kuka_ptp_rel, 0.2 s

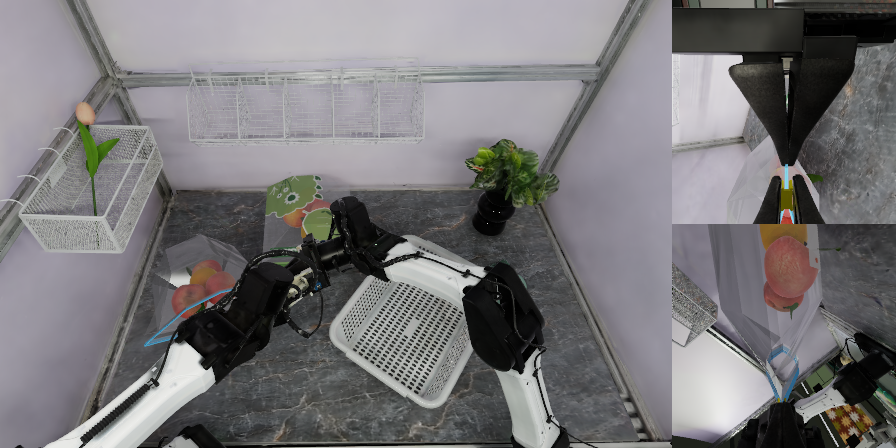R joints 41 124 97 0 -63 103, 316 169 204, -27 94 -22, -54 -33 -77, 2. L joints -38 59 49 -32 -31 47, 288 187 216, 82 0 -58, -54 -34 -77, 7. Camera -113 62 872, 64 -1 -77, -1 -100 0

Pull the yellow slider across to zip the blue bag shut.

R: GRIP(0.0)
L: GRIP(0.0)
